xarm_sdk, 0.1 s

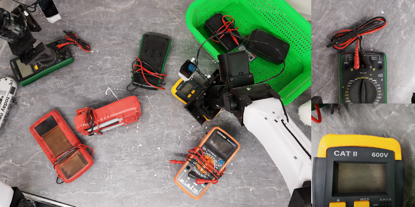R 410 -54 32, 20 43 -88, 90 -43 -1, 88. L 431 385 104, 27 -30 -92, -73 -68 1, 88. Camera 153 3 750, 28 7 -96, 25 -97 0
right.set_servo_cartesian([409.6, -53.7, 32.3, -179.4, -28.1, 64.2])
right.set_gripper_position(847)
left.set_servo_cartesian([431.1, 384.8, 103.7, 179.5, -23.7, -46.9])
left.set_gripper_position(842)

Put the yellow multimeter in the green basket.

right.set_servo_cartesian([410.2, -54.2, 23.7, -179.5, -27.1, 63.7])
right.set_gripper_position(850)
left.set_servo_cartesian([431.1, 384.8, 103.7, 179.6, -23.7, -47.0])
left.set_gripper_position(850)
